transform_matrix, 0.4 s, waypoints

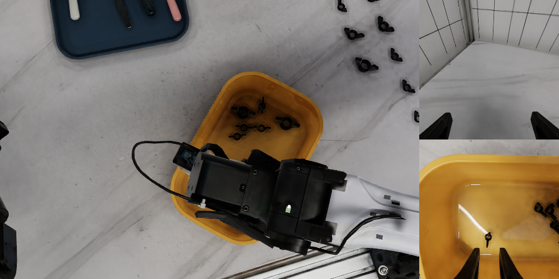R 173 -37 66, 15 15 -98, 71 -71 0, 25. L 395 349 99, 89 33 -32, 35 -94 3, 91. Camera 156 8 772, 14 -3 -99, -29 -96 -1
right matrix: 0.692 0.707 0.149 0.173 0.690 -0.707 0.152 -0.037 0.213 -0.002 -0.977 0.066; gripper: 0.025
left matrix: 0.293 0.353 0.889 0.395 0.139 -0.935 0.325 0.349 0.946 0.028 -0.323 0.099; gripper: 0.091

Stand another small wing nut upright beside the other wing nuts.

right matrix: 0.691 0.709 0.142 0.172 0.694 -0.705 0.144 -0.038 0.202 -0.001 -0.979 0.026
left matrix: 0.292 0.353 0.889 0.395 0.139 -0.935 0.326 0.349 0.946 0.029 -0.322 0.099; gripper: 0.092
